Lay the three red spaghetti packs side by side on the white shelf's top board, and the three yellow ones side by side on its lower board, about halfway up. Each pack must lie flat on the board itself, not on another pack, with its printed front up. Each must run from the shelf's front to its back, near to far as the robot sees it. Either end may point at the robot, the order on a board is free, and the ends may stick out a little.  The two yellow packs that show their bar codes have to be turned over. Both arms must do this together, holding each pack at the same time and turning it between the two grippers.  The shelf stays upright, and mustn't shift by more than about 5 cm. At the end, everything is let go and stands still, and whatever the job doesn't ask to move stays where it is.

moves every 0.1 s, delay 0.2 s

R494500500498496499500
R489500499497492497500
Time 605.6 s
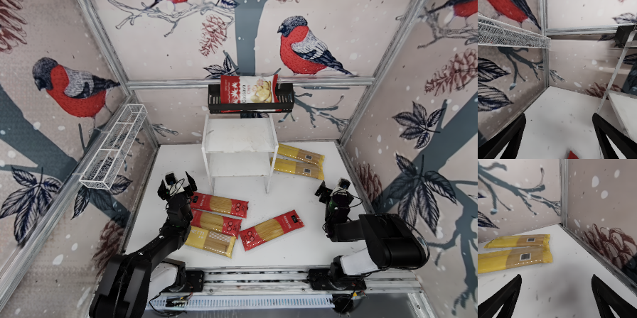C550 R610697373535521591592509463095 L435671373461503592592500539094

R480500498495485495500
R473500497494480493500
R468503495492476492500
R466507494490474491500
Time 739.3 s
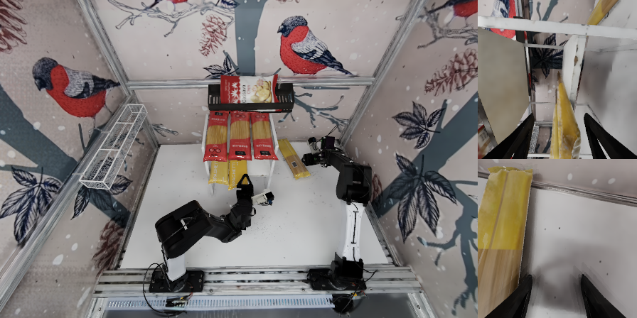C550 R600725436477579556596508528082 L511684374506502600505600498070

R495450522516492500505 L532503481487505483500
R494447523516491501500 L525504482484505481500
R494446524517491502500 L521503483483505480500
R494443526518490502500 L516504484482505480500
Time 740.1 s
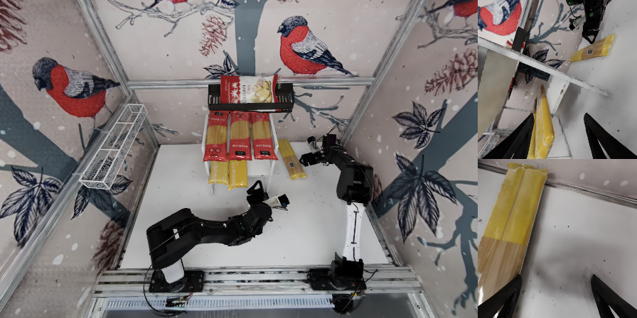C550 R599722434471581551593510536094 L526683362522520595542586472070

R491445525519489502500 L509501483480507479500
R491445524519489503500 L508501483479507480500
R493448524519490502500 L506502483479507480500
R494450524519490502500 L504503483478506481500
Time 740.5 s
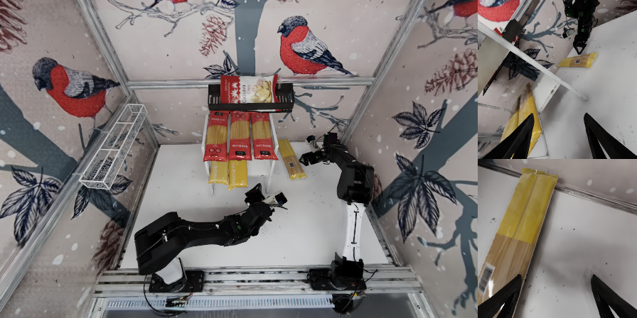C550 R596719433465580549589512544094 L529682356535531588559566453070

R496450524519491501500 L502504483478506482500
R497451524519491501500 L499505485478505483500
R497453524519491501500 L496507485477505483500
R498454524519491501500 L495509484477505483500
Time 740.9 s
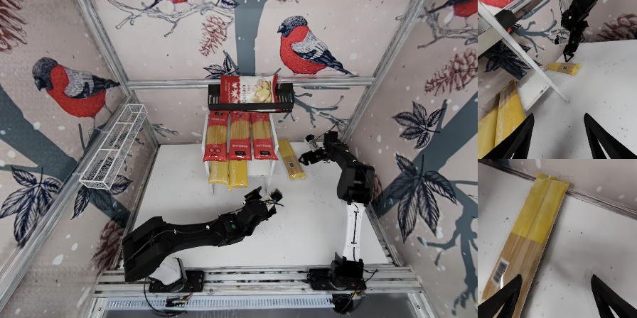C550 R594717432461579547586513549094 L531679352546536581568544441070

R498456524519491501500 L494510484476506484500
R498459523518491502500 L495509484476506484500
R498461522518491502500 L495508484476506484500
R497463522517491502500 L494507483477506484500
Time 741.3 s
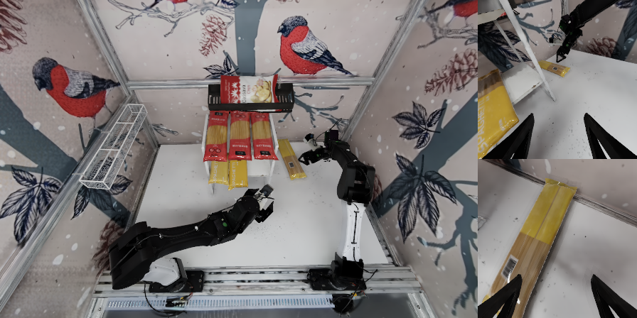C550 R593715432457578545582514555094 L529677347558541570572513432070

R497464521517491501500 L494507482476507484500
R497463522518491501500 L494505483476507484500
R497464521518491502500 L494504483476507484500
R497464521518491502500 L494503482476507484500
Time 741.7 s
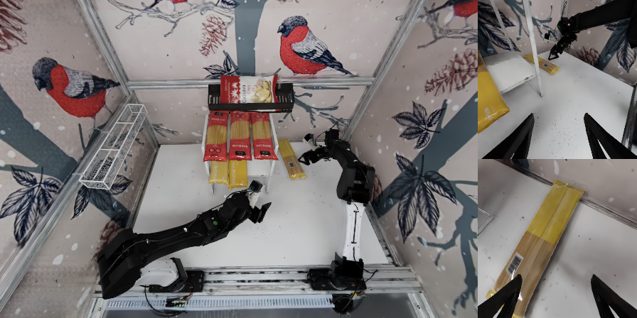C550 R592714431454578542579514560094 L527675344568542561570488430070

R497465522518491502500 L494503481476507484500
R498466521517491502500 L494502482476508484500
R498466522517491502500 L493501482476508484500
R498467521517491502500 L493499482477508483500
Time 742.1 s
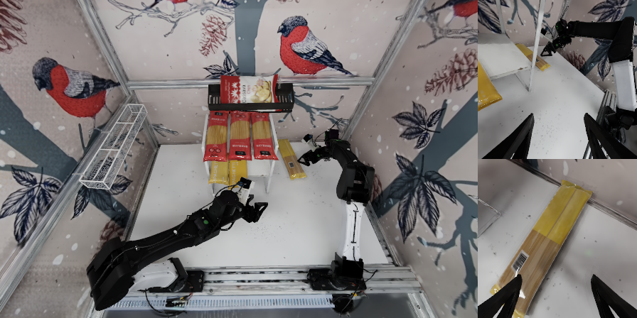C550 R590714430450577540575515565094 L524672340577539550563460433070

R497468520517492502500 L493497482477508483500
R497469519517492502500 L494494482477508482500
R497469520517492502500 L494489484478508481500
R497471521518492502500 L493487484478508481500
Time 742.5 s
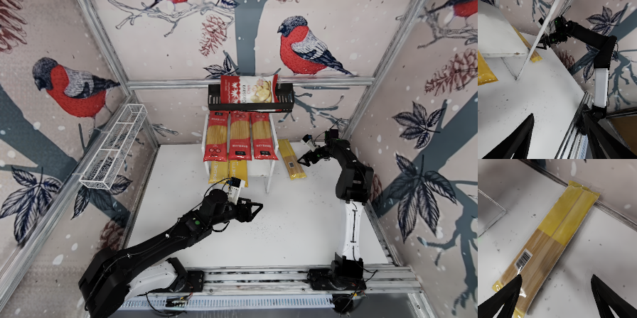C550 R589714429447577537570516569094 L520671337585535539552436444070

R497472522518492502500 L493486484478508481500
R497473521517492502500 L492485484478508481500
R497474521517492502500 L491485484478509481500
R497474522517492502500 L490484484478509482500
